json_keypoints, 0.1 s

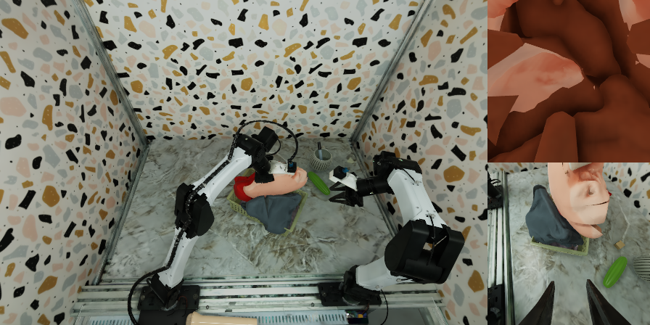R 280 -267 201, 21 67 -71, 95 -30 -1, 44. L 368 -60 178, 11 -44 -89, -98 12 -18, 12. Camera -125 62 875, 64 -2 -77, -2 -100 0
{"right": {"points": [254.7, -348.1, 286.3, 249.5, -257.4, 201.6, 310.5, -276.9, 201.2]}, "left": {"points": [353.9, -7.8, 285.1, 352.0, -58.3, 175.0, 383.3, -62.1, 180.9]}}

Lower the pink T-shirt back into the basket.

{"right": {"points": [254.7, -348.1, 286.3, 249.1, -257.2, 201.7, 310.9, -277.0, 201.3]}, "left": {"points": [350.7, 5.8, 284.6, 351.4, -39.5, 173.1, 371.0, -42.3, 176.1]}}
